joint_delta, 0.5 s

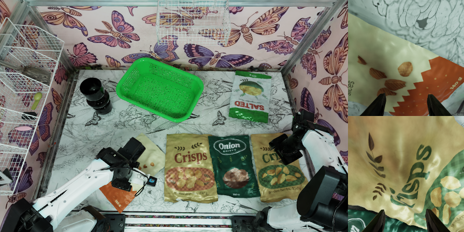R joints -20 96 63 -59 0 42, 264 -405 66, -1 1 -100, -89 -46 0, 54. L joints -34 78 46 -59 -1 71, 165 194 66, -1 1 -100, -96 26 1, 53. Camera 19 14 897, 45 1 -89, 1 -100 0

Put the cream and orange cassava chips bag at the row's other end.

R500500500500500500501 L508517469547500510501
